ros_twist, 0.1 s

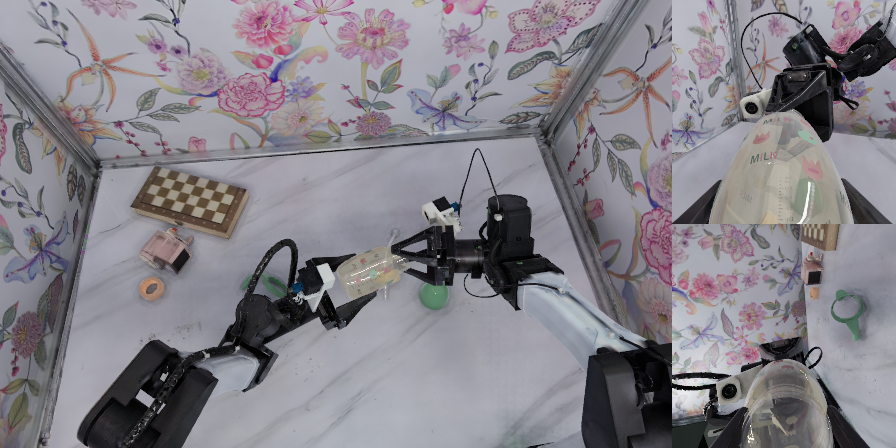R 355 -115 201, 14 98 -15, -10 -14 -99, 49. L 327 -42 192, 35 -93 13, -93 -36 -4, 70. Camera 50 2 902, 47 -2 -88, -8 -100 -2

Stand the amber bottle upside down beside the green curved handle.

right_twist: {linear: {x: 0.000, y: 0.000, z: 0.000}, angular: {x: 0.00, y: 0.00, z: 0.00}}
right_gripper: {position: 0.042}
left_twist: {linear: {x: 0.000, y: 0.000, z: 0.000}, angular: {x: 0.00, y: 0.00, z: 0.00}}
left_gripper: {position: 0.057}
